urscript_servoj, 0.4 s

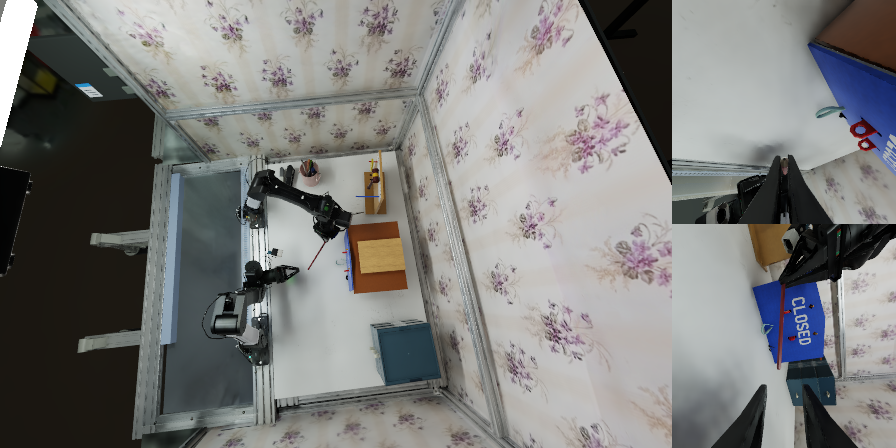R joints 84 107 25 55 76 -49, 188 -27 98, 99 13 -10, 12 -23 97, 33. L joints -23 113 91 -64 23 -72, 331 93 111, -9 -38 -92, 75 -63 19, 6. Camera 352 -168 1279, 3 27 -96, 99 -11 0
servoj([1.4717, 1.8755, 0.4419, 0.9566, 1.3263, -0.8583]) # right
rq_move(161) # right
servoj([-0.4027, 1.9784, 1.5927, -1.1139, 0.3935, -1.2555]) # left
rq_move(238) # left

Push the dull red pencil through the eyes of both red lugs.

servoj([1.4717, 1.8751, 0.4419, 0.9566, 1.3263, -0.8566]) # right
rq_move(162) # right
servoj([-0.3996, 1.9857, 1.5995, -1.1415, 0.4126, -1.2583]) # left
rq_move(255) # left
